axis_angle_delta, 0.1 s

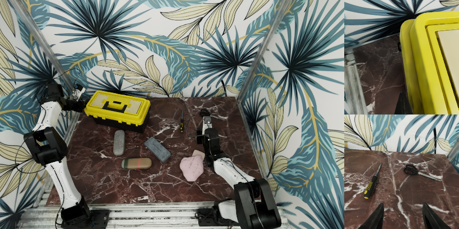R 391 -263 158, 91 -2 -41, 1 -100 7, 54. L 569 420 150, 61 -28 -74, -37 -93 4, 0. Camera -86 -82 925, 60 -1 -80, -1 -100 0

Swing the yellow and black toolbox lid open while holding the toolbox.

right position: 0.0 3.8 2.1; rotation: -0.10 0.36 0.93 10.2; gripper: 5.4
left position: -0.2 -0.8 1.9; rotation: 0.43 -0.77 0.48 3.3
